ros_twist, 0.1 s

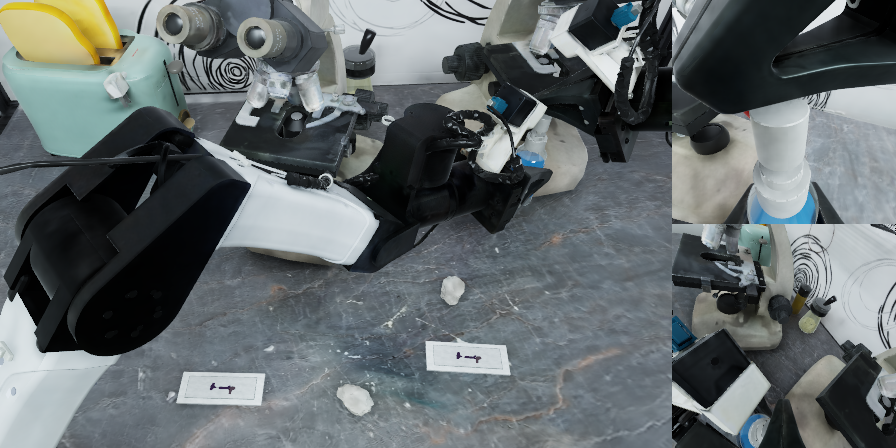R 392 -227 221, 58 69 -43, 81 -49 32, 0. L 388 -233 133, 44 -89 -15, -90 -44 1, 34. Camera -59 3 553, 66 -1 -75, -4 -100 -2

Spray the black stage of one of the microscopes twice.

right_twist: {linear: {x: 0.000, y: 0.000, z: 0.000}, angular: {x: -0.01, y: 0.04, z: 0.02}}
right_gripper: {position: 0.000}
left_twist: {linear: {x: 0.000, y: 0.000, z: 0.000}, angular: {x: 0.00, y: 0.00, z: 0.00}}
left_gripper: {position: 0.000}
